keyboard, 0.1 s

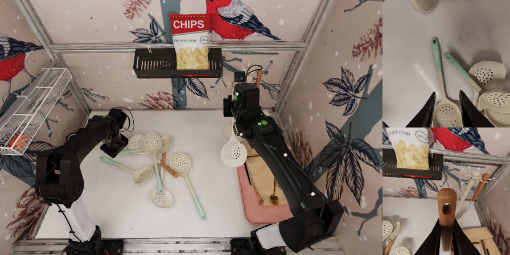R 158 493 547, 2 36 93, 100 -8 1, 19. L -344 766 488, -20 97 14, 54 -1 84, 40. Camera 874, 0 77 64, 100 0 0

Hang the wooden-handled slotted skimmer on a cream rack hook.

R> d2 f3 w4 e2 x19 L> a7 s2 q1 j1 x3
